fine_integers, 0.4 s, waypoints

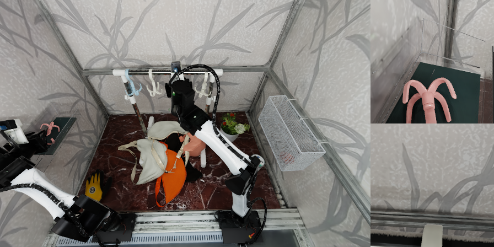R 443 -32 542, 99 0 11, -1 -100 7, 12. L 259 546 407, 94 25 -25, 26 -97 1, 34. Camera -116 -52 897, 65 0 -76, -2 -100 -1
44315,-3220,54240,20630,698,23015,1190,25934,54576,40727,-23467,-3174,-18233,3354

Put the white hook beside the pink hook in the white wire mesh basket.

42163,-3835,57208,20372,184,23870,0,25862,54564,40759,-23428,-3139,-18258,3414
